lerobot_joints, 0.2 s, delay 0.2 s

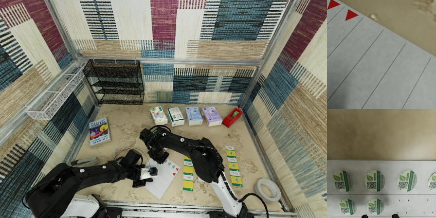R joints 54 130 107 -68 0 87, 259 44 30, -3 -1 -100, -55 -83 3, 23. L joints -35 78 24 -8 32 47, 159 83 16, 0 -66 -75, -100 0 -1, 0. Camera -102 -1 834, 69 3 -72, 3 -100 -1
{"right_j1.pos": 53.7, "right_j2.pos": 129.8, "right_j3.pos": 106.9, "right_j4.pos": -68.1, "right_j5.pos": -0.3, "right_j6.pos": 86.5, "right_grip.pos": 24, "left_j1.pos": -35.2, "left_j2.pos": 78.1, "left_j3.pos": 24.2, "left_j4.pos": -8.4, "left_j5.pos": 31.9, "left_j6.pos": 47.2, "left_grip.pos": 0}

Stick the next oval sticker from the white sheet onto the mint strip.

{"right_j1.pos": 54.2, "right_j2.pos": 130.8, "right_j3.pos": 106.4, "right_j4.pos": -65.7, "right_j5.pos": 0.8, "right_j6.pos": 87.6, "right_grip.pos": 24, "left_j1.pos": -35.1, "left_j2.pos": 78.5, "left_j3.pos": 24.1, "left_j4.pos": -9.7, "left_j5.pos": 31.0, "left_j6.pos": 47.2, "left_grip.pos": 0}
